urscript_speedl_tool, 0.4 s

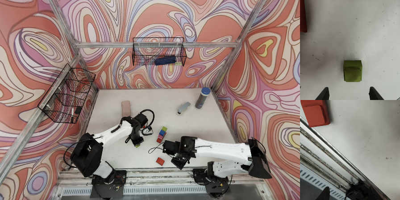R 167 776 181, 5 100 -1, 65 -2 76, 52. L -93 810 317, 0 100 4, 53 4 -85, 53. Camera 876, 0 77 64, 100 0 0

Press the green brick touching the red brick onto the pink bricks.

speedl(in_tool([0.010, -0.011, 0.025, 0.01, 0.00, -0.08]), a=5) # right
rq_move(113) # right
speedl(in_tool([0.001, -0.001, -0.001, 0.00, 0.00, 0.01]), a=5) # left
rq_move(113) # left
